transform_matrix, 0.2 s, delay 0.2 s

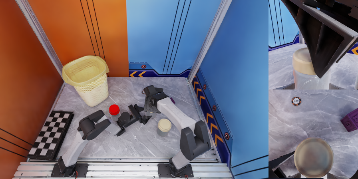R 322 -182 110, 47 -6 -88, -17 -99 -2, 55. L 350 -163 50, 53 -85 6, -85 -53 0, 70. Camera -126 -67 881, 64 0 -77, 0 -100 0
right matrix: 0.869 -0.167 0.465 0.322 -0.158 -0.986 -0.060 -0.182 0.469 -0.022 -0.883 0.110; gripper: 0.055
left matrix: -0.036 -0.849 0.527 0.350 0.051 -0.529 -0.847 -0.163 0.998 -0.004 0.062 0.050; gripper: 0.070

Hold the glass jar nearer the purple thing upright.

right matrix: 0.827 -0.296 0.477 0.328 -0.271 -0.955 -0.122 -0.178 0.492 -0.029 -0.870 0.109; gripper: 0.050
left matrix: -0.030 -0.852 0.523 0.349 0.038 -0.524 -0.851 -0.163 0.999 -0.006 0.048 0.045; gripper: 0.060
